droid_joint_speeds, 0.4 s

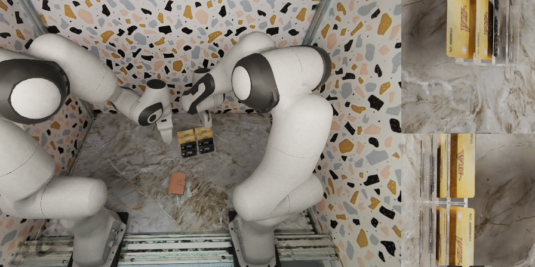R joints 13 14 9 -131 -4 140 -35, 473 -112 159, -8 -4 -100, 96 25 -9, 5. L joints 0 2 -30 -147 8 152 82, 395 72 178, 7 1 -100, -96 -27 -7, 4. Camera -208 -72 868, 65 -3 -76, -2 -100 2

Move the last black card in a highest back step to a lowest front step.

[-0.01, -0.01, 0.01, -0.01, 0.00, 0.00, 0.00, 0.92, 0.00, 0.00, 0.00, 0.00, 0.00, 0.00, 0.00, 0.90]
